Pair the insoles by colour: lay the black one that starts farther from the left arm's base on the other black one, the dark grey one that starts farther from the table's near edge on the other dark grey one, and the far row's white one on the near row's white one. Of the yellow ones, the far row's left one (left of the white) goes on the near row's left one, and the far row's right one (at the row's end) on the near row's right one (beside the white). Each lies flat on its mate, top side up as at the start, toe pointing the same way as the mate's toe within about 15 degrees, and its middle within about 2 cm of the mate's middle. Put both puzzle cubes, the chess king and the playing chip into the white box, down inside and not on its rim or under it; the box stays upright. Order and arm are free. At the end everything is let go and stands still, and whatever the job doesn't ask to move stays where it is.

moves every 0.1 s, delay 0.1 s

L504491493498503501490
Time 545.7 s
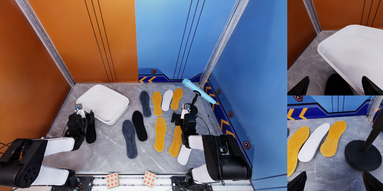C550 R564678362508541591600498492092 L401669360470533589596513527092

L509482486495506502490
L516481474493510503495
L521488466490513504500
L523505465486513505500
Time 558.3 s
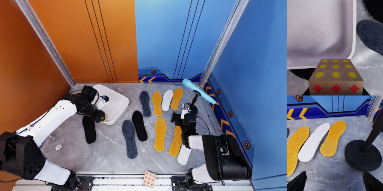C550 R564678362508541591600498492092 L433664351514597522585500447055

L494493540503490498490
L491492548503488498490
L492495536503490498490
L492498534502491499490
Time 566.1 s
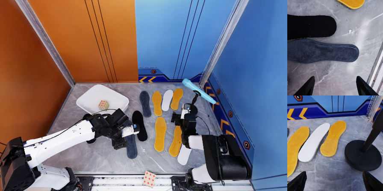C550 R564678362508541591600498492092 L478669313527596507525500403073

L522499461499519497500
L522500461499519498500
L522501461499519498500
L524502460499518498500
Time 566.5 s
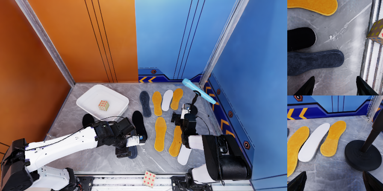C550 R564678362508541591600498492092 L485669302529596502506501400073

L525503460498518498500
L527503460498518498500
L521499472498513498500
L522497473499512497500
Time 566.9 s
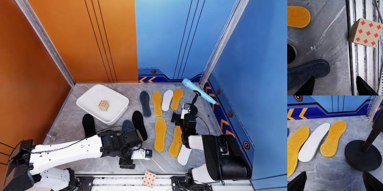C550 R564678362508541591600498492092 L493671290528596497490500401073

L522497472499512497500
L522498470499512498500
L520499472499511498500
L514497481499507498500
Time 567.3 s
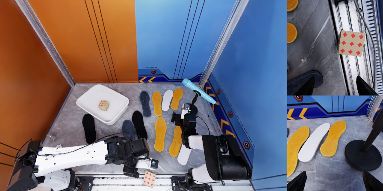C550 R564678362508541591600498492092 L499672282528596494479500402073

L511497485498505498500
L511497486498505498500
L511497486498505498500
L510498486498505498500
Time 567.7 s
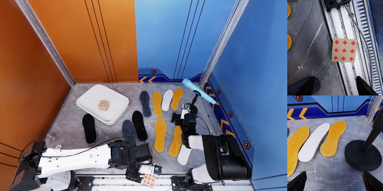C550 R564678362508541591600498492092 L501672279528596493475500403073

L509497487498504498500
L509497487498504498500
L509497487498504499500
L508497487498503499500
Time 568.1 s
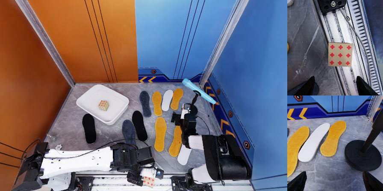C550 R564678362508541591600498492092 L503672276528596492472500404073

L506497490498502499500
L503497492
L503497495
L502497495
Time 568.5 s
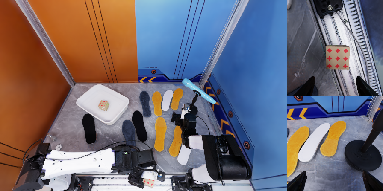C550 R564678362508541591600498492092 L504672275528596492471500404073

L503497495
L502497495
L502497495
L501498496
L500499497
hold
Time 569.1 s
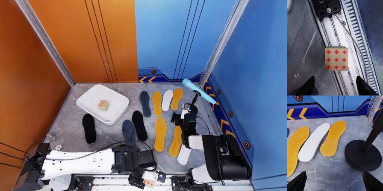C550 R564678362508541591600498492092 L505672274529595490471499404073

hold
hold
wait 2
L506509498500501500509
L512518495500501500509
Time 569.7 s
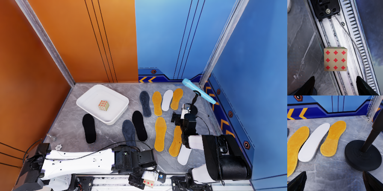C550 R564678362508541591600498492092 L505672274529595490470499405077

L514528495500501500505
L513531496
L510528499
L505521500
